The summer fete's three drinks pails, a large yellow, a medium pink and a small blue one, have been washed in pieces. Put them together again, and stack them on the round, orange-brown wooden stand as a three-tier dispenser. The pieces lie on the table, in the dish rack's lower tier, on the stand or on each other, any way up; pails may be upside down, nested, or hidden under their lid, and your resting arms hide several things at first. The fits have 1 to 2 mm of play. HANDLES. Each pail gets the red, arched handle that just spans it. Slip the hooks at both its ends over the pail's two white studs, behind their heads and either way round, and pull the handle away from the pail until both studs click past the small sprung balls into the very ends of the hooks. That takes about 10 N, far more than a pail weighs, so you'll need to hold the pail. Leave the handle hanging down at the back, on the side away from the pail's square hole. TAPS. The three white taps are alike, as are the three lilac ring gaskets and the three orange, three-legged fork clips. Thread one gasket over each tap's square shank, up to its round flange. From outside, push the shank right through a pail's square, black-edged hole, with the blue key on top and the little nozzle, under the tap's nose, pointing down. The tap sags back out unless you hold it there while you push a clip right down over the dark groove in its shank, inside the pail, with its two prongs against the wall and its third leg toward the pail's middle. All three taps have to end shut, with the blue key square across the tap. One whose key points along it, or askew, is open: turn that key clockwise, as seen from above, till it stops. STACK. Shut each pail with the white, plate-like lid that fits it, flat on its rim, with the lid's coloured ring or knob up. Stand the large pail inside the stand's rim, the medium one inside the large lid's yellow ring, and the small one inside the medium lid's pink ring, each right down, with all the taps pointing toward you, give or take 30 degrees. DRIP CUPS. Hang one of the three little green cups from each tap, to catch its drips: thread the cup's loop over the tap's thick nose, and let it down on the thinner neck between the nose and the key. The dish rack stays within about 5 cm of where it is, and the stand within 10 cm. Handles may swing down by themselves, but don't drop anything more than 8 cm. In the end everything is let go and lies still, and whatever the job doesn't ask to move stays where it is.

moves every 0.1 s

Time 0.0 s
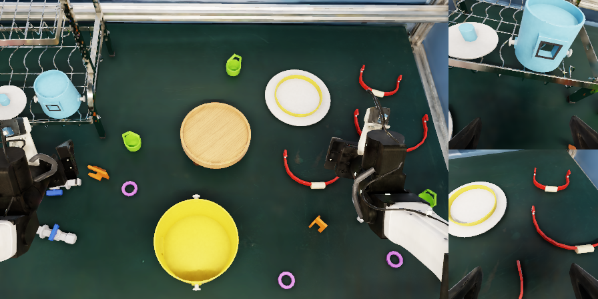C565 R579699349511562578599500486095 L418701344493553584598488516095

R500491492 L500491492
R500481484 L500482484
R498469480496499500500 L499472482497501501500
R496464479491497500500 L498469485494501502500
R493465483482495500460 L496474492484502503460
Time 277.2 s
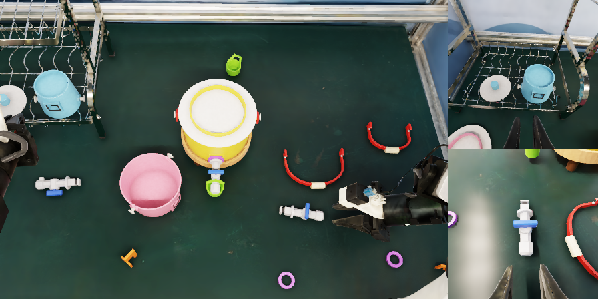C565 R566708313424564511514500599030 L414671344491543590599500511014

R496504500
R491509501
R488511502
R488511504
R493508505
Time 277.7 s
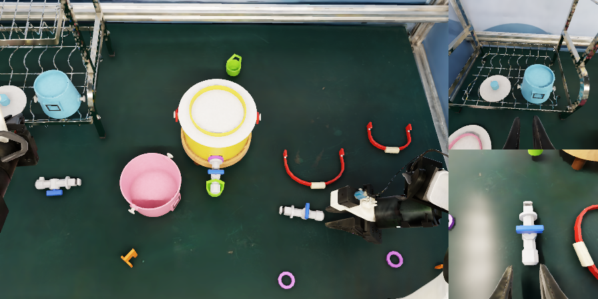C565 R563710312424564510513501599030 L414671344491543590599500511014

R494507505
R494507505
R493507504
R493507504
R493508503
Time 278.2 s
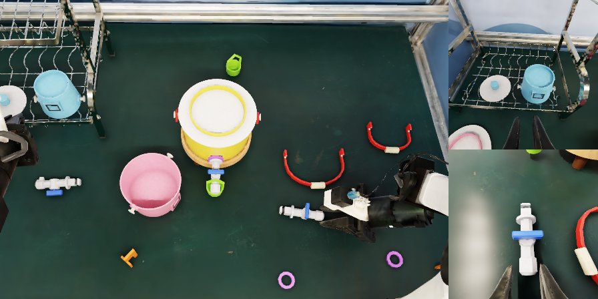C565 R561712313424564511514499599030 L414671344491543590599500511014

R492508503
R493507502
R496505503
R498504502
R499504501
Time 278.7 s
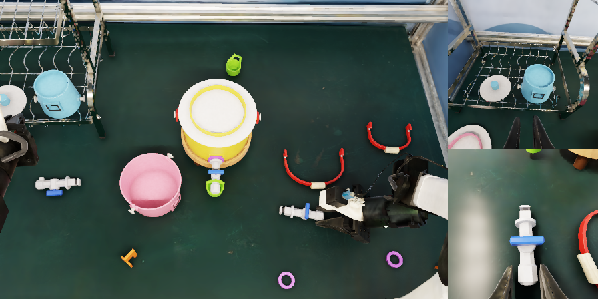C565 R559714314424564512514499599030 L414671344490543590599500511014

R498504500
R498504500
R498503499
R499503499
hold
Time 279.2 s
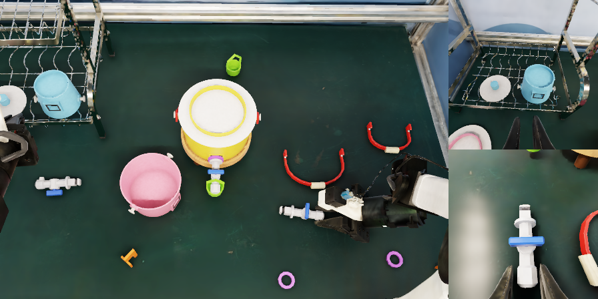C565 R559714314424564511514499599030 L414671344490543590599500511014

hold
hold
hold
hold
R500500500501500500477
R500500500501500500477
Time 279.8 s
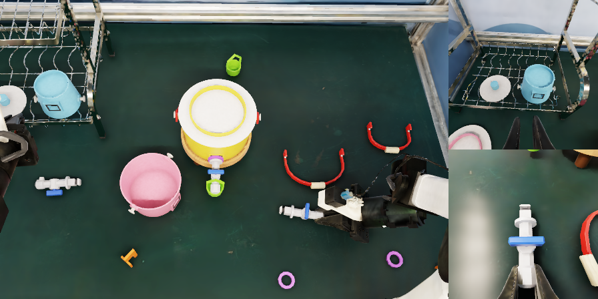C565 R559714314424564511514499599018 L414671344490543590599500511014

R500500500500500500489
R500500500500500499490
R500500500500500499490
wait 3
R501496500
R501491500
R501481500
R501471499
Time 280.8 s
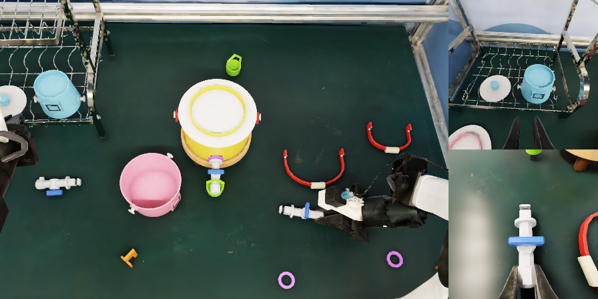C565 R558712314424564512514499599018 L414671344490543590599500511014

R501475500
R501483500
R500492499
R501495499
R501495500
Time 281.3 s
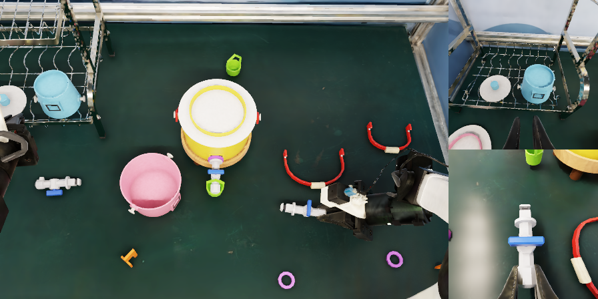C565 R558708314424564511514499599018 L414671344490543590599500511014

R502495501
R502496502
R502497502
R501498501
hold
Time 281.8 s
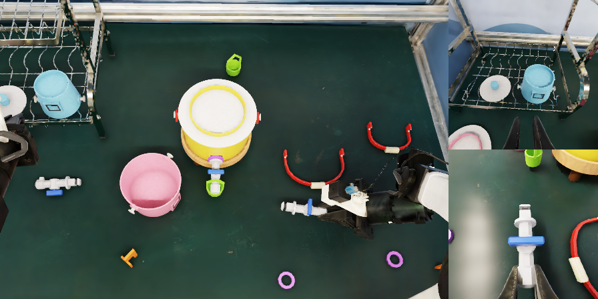C565 R558707314424564511514499599018 L414671344490543590599500511014

hold
hold
hold
R511493504500505500490 L514498495496504499530
R521485508500509500490 L528495489493507498530
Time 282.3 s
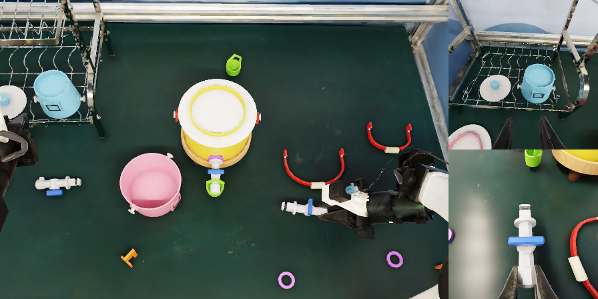C565 R559707314424565511514499599018 L414671344491543590599500511028

R522484509500510500490 L529495488493508498515
R526481507500512501490 L534499487490509497500
R528480503498513501490 L536507485486509497500
R534477503498515502490 L542510484483511497500
R524482502498510501490 L532510486486508497500
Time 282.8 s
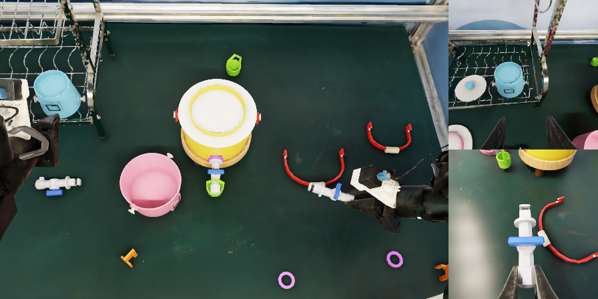C565 R572698319429565527533497594018 L430665342505550586600498495043

R523482498498510502490 L529511486486507498500
R525480495498512502490 L533512486484508499500
R533475495499515501490 L542509486483511499500
R535471494500516501490 L545509486482511500500
R532471491499515501490 L543513485481510501500
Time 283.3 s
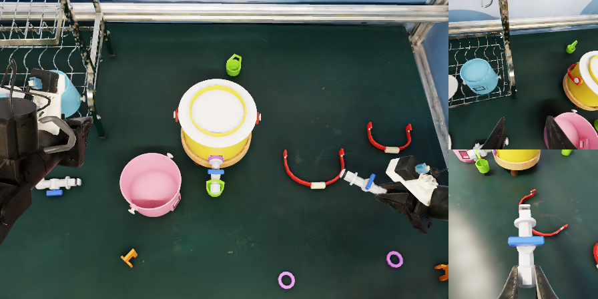C565 R585689319435565540550497586018 L446663340518560578598494482043

R530472488498515502490 L543516484480510502500
R518481491498510502490 L528517486483507502500
R516482489499509502490 L527516486484506503500
R517481487499511502490 L531516484484507503500
R524475485499514502490 L541514485483509504500
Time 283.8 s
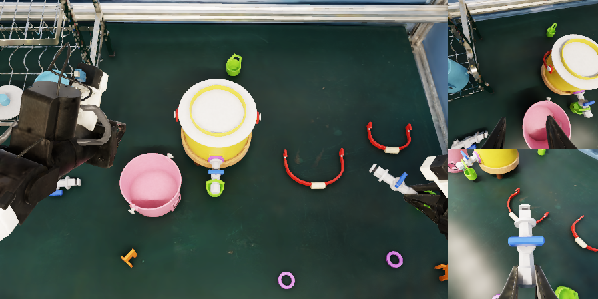C565 R595680315442565550564499576018 L461663337527571566595492470043

R519479489500511501490 L531514486485507504500
R513483489500508501490 L528516485485506505500
R509487489499507502490 L530517483485507505500
R512485488499509502490 L538517483484508506500
R510487491500506501490 L529517484487506506500
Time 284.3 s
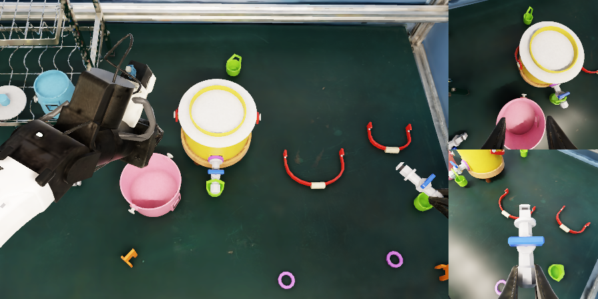C565 R601673312449565557574499567018 L477664335532578553591490460043

R505492495500503501490 L527519483487506506500
R501497497 L528520481486506507500
L535520481486507508500
L528519482488506507500
R502500500 L525522480488505508500
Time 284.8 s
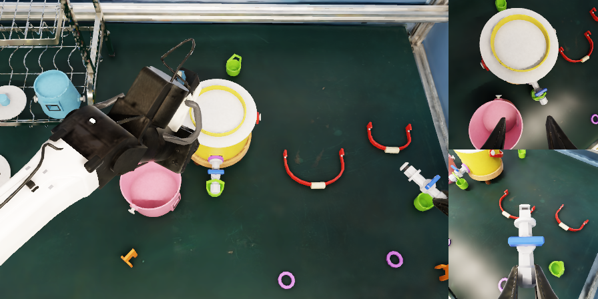C565 R601672311449564557575501566018 L491667332534584542587489451043

R503500500 L525523478487505509500
R502500500 L532523478487507510500
L524523479489506509500
L521525476489505510500
L521525473489505510500
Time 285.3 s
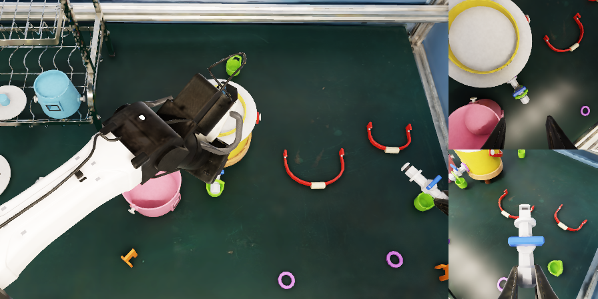C565 R602672311449564557575500566018 L504670327532589531583490445043

L528526472488506511500
L520525475490505510500
L517527473490505511500
L516527470490505512500
L522528468490506512500
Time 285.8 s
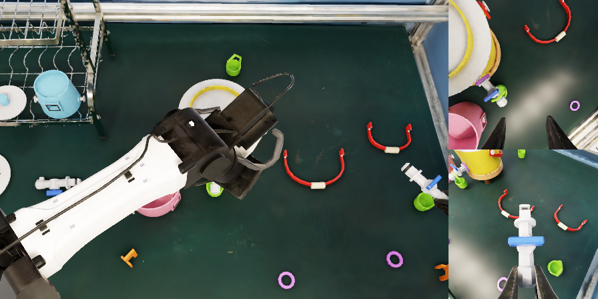C565 R602672311449564557575500566018 L515675321530593523579490439043

L516527471491505512500
L512529469491504513500
L511529468491504513500
L515530465491505514500
L509528469492504513500
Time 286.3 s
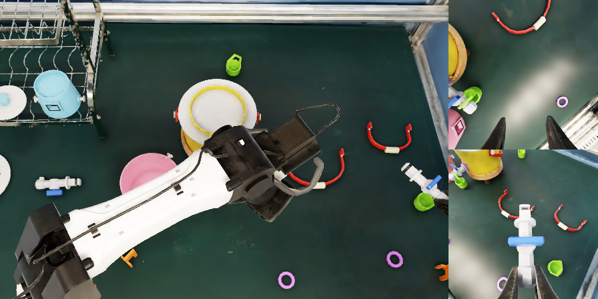C565 R602672311449564557575500566018 L529681311525596514573491432043

L507530466492505514500
L504530464493505515500
L508532462493505515500
L503529468494504514500
L500531465494504515500
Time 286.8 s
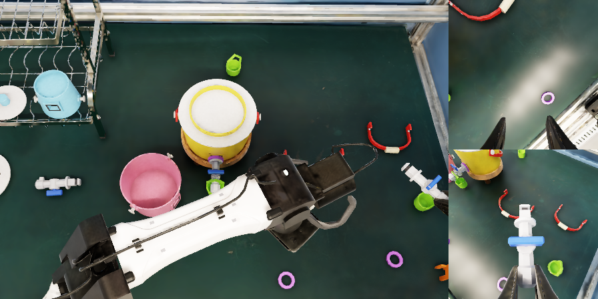C565 R602672311449564557575500566018 L538688300519598508567493426043

L499531464494504516500
L500532463495505516500
L497530468495504515500
L491530469495503515500
L489526475496502514500
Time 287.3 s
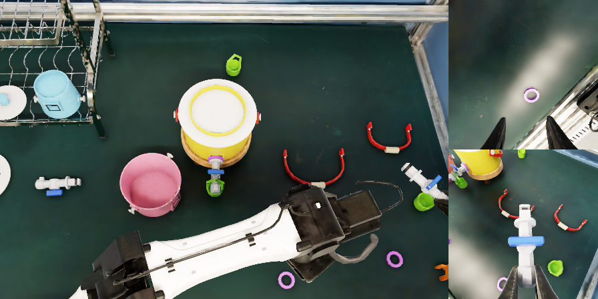C565 R602672311449564557575500566018 L543694289512599503562495422043

L489524478497502513500
L490524480497501513500
L488523482497501513500
L487520485498501512500
L485520487498500511500
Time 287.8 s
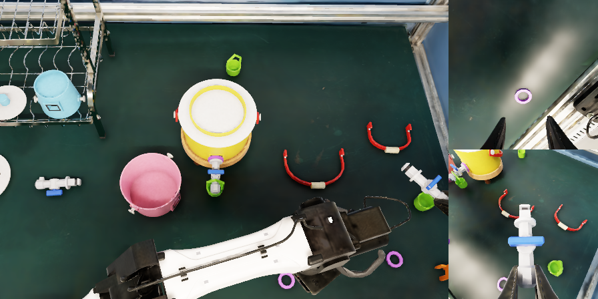C565 R602672311449564557575500566018 L545697285509600502560496420043

L485520490498500511500
L484523491498500511500
L484526490498500511500
L484527489498500511500
L485524490498500511500
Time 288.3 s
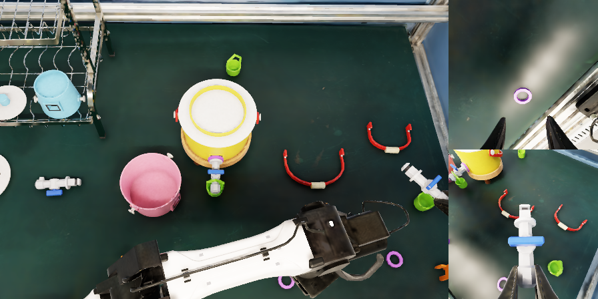C565 R602672311449564557575500566018 L545700284507600501560496420043

L487520491499500510500
L487518493499500509500
L487518493499500509500
L486517494499500509500
L486517493499500509500
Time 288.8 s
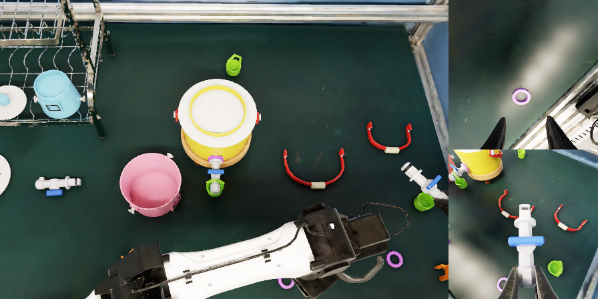C565 R602672311449564557575500566018 L545701283507600501560497420043

L486516494499500509500
L488513496499500508500
L491507498499500505500
L495501500
L498497500
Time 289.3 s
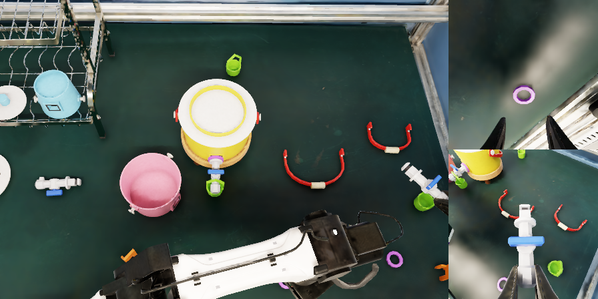C565 R602672311449564557575500566018 L542705281499600499560500420043

L500497501
L500497501
L501497501
L501497500
L501496500
L501496500
L501497500
L501497500
L501497500
L501496500
L502496500
L502496500
L501503500
L501510499500501500500
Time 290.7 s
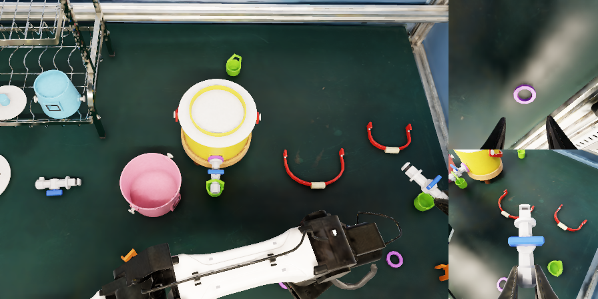C565 R602672311449564558575500566018 L541706281498600499560500420043

L501515500
L503516501
L503517501
L504515501
L504512501
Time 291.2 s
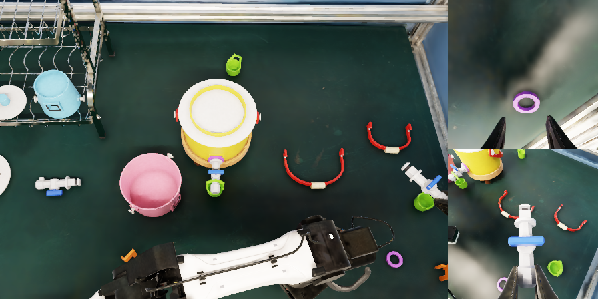C565 R602672311449564558575500566018 L540711281498600499560501420043

L504511501
L503512500
L503512500
L503511501
L502509501
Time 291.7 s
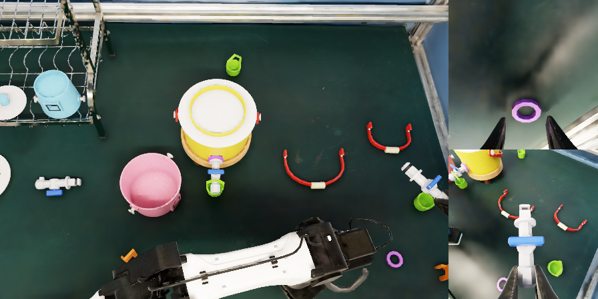C565 R602672311449564558575500566018 L541714281498600499560500420043

L502507501
L501506500
L501506500
L500506500
L500506500
L500506500
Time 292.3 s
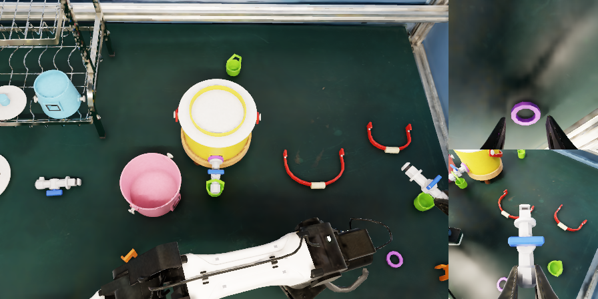C565 R602672311449564558575500566018 L541714281499600499560500420043

L500505500
L500505500
L500504500
L499504500
L499504500
L499504500
L500504500
L500504500
L500502500
hold
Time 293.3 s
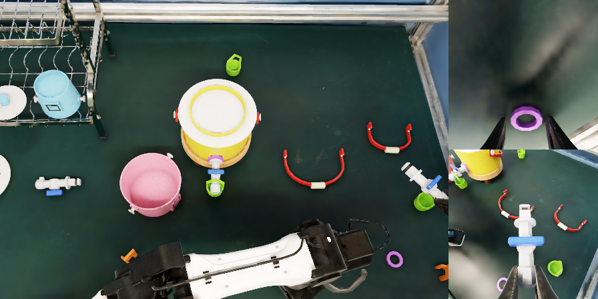C565 R602672311449564558575500566018 L541716281498600499559501420043

L501497500
L501497500
L501497500
L501497500
L501497500
L501497500
L501497500
L501497500500500499474
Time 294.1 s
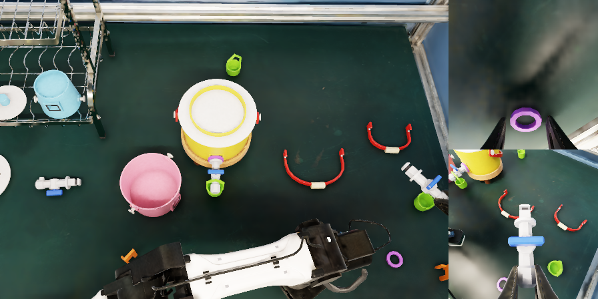C565 R602672311449564558575500566018 L541716281498600499559500420043

L501497500500500499474
L501498500500500499487
L501498500500500499488
L501498500500500499488
L500498500
L500498500
L499494499
L498489498
L498479499
L499468499
L500469499
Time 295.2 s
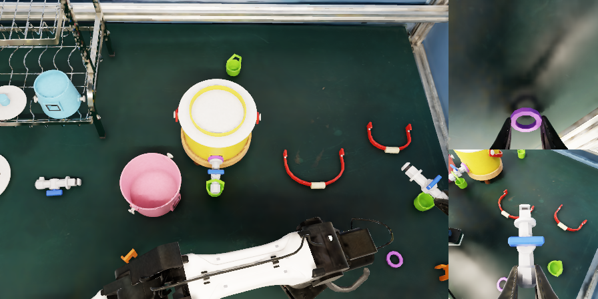C565 R602672311449564558575500566018 L541714281498600499559500420031

L499476499
L496487498
L495493498
L497494499
L498494499
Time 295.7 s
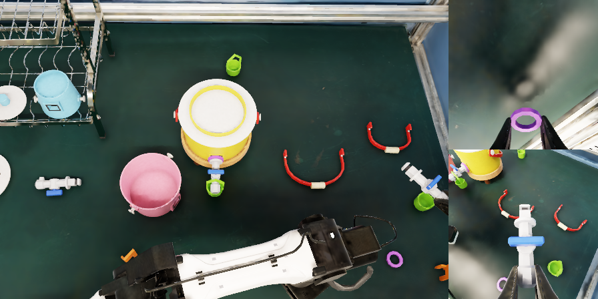C565 R602672311449564558575500566018 L541710281498600499559500420031

L500494500
L501495500
L501496500
L501498500
hold
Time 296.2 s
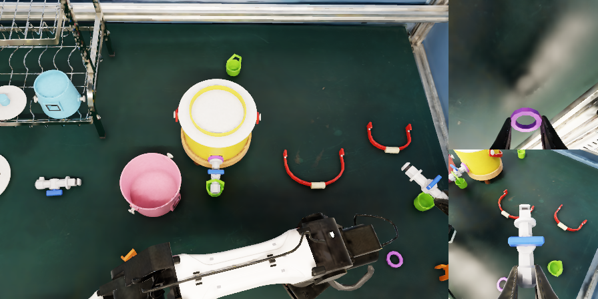C565 R602672311449564558575500566018 L541708281499600499559500420031

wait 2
R490505508501499499490 L496489507497500497490
R479511516503497498490 L492476514495500494490
R478510518503497498490 L491474515495500493490
R475506521506497497490 L485474522493500492490
R474504523508498497490 L482479523491501492490
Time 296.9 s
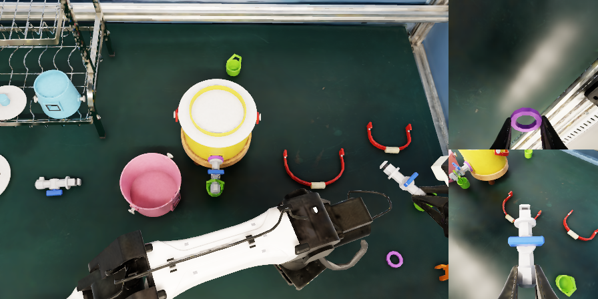C565 R595676314447564555572500569018 L539698286507600497560493420031

R467507525509497498490 L479483523489502491490
R477502521508498498490 L486490517491502493490
R478499520509499499490 L486490516491503491490
R474498519510498500490 L485490517491504490490
R463499518511495501490 L479488519489504489490
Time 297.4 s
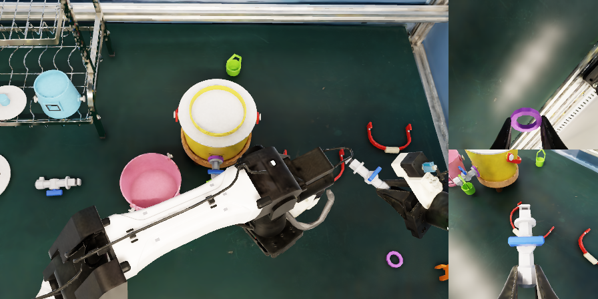C565 R579682319442560555567496575018 L529689295518597485558477422031

R473496516510497501490 L485490518491503490490
R474494515511497502490 L484491518491502489490
R470493514511496504490 L481493515490503488490
R460494512512493505490 L477493516488504487490
R471491512511496504490 L484494514491503489490
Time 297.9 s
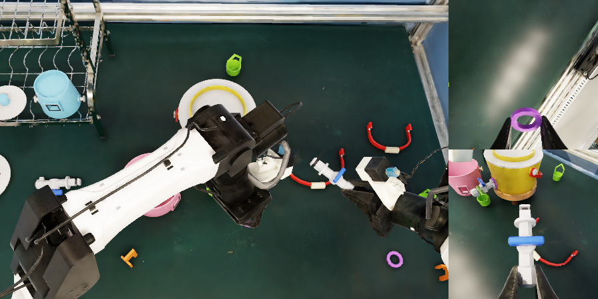C565 R564685319434553553560496580018 L519683305531592476555462426031

R472489512511496505490 L483493515492503488490
R468488512512495506490 L480495511491503487490
R459489509512492507490 L476494511489503486490
R469488510511494505490 L481495511491502488490
R471484512512495506490 L483494511492501487490
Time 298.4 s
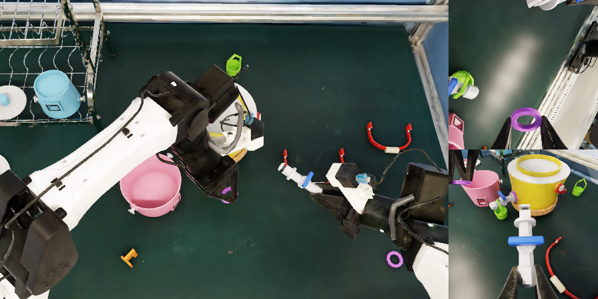C565 R551686318425546548553497585018 L511680312543586471551451429031

R467483513512494507490 L482495508491501486490
R458485509511491509490 L479493510491501484490
R469485510510494507490 L483494509493500486490
R469484514510496508490 L483492509494500485490
R465483517511496509490 L483491507494500484490
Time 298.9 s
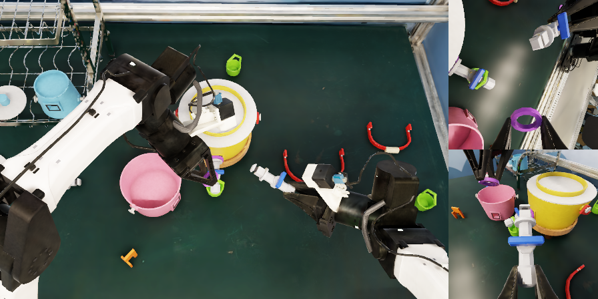C565 R536686318415536540542500591018 L501676319557576468544439433031

R457485517510495509490 L480488509494499482490
R472484517510499507490 L485492507494499486490
R472480519512501508490 L484491507495498485490
R468481518512500509490 L484490506496498483490
R460486515510499510490 L481488507496497482490
